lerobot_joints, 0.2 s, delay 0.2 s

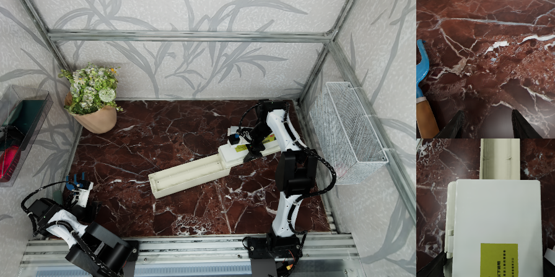R joints 4 114 103 -87 -31 -107, 341 -190 154, -17 49 -85, 95 32 0, 85. L joints 62 54 24 -46 39 69, 167 390 63, 62 -14 -77, -22 -97 0, 53. Camera -136 -26 991, 54 -3 -84, -2 -100 3
{"right_j1.pos": 4.2, "right_j2.pos": 114.3, "right_j3.pos": 102.9, "right_j4.pos": -86.7, "right_j5.pos": -31.1, "right_j6.pos": -106.6, "right_grip.pos": 89, "left_j1.pos": 62.1, "left_j2.pos": 54.3, "left_j3.pos": 24.1, "left_j4.pos": -45.7, "left_j5.pos": 38.9, "left_j6.pos": 69.1, "left_grip.pos": 55}

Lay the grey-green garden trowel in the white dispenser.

{"right_j1.pos": 4.2, "right_j2.pos": 114.3, "right_j3.pos": 102.9, "right_j4.pos": -86.7, "right_j5.pos": -31.1, "right_j6.pos": -106.6, "right_grip.pos": 47, "left_j1.pos": 68.4, "left_j2.pos": 58.2, "left_j3.pos": 29.0, "left_j4.pos": -43.5, "left_j5.pos": 27.8, "left_j6.pos": 56.1, "left_grip.pos": 55}
